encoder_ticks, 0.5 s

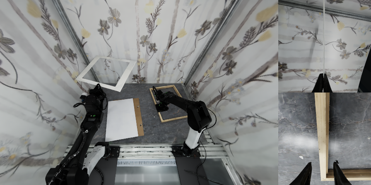R joints 26 110 80 -59 0 15, 319 -150 57, -1 0 -100, 17 -99 0, 36. L joints 1 57 42 21 -14 -98, 366 344 369, 97 23 11, -14 12 98, 2. Camera -55 61 802, 63 -1 -77, -1 -100 1
2341,3300,2957,1374,2050,2223,36,2054,2694,2524,2287,1893,931,2

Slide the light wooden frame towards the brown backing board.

2341,3300,2957,1374,2050,2223,36,2048,2688,2541,2383,1844,930,0
